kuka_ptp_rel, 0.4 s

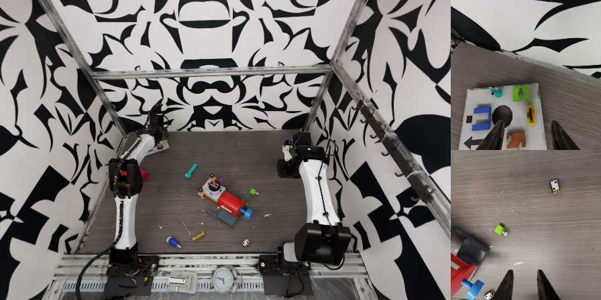R joints -7 81 83 -73 -8 -4, 302 -315 216, 33 9 -94, -1 -99 -10, 23. L joints -5 139 123 -29 -18 -15, 636 300 106, 67 26 -69, 33 -94 -4, 47. Camera -133 -87 921, 62 1 -78, 0 -100 -2

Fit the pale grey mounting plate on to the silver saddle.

R: GRIP(22.0)
L: PTP_REL {A1 0.03, A2 1.45, A3 0.51, A4 1.09, A5 -0.65, A6 -0.79}
L: GRIP(47.8)
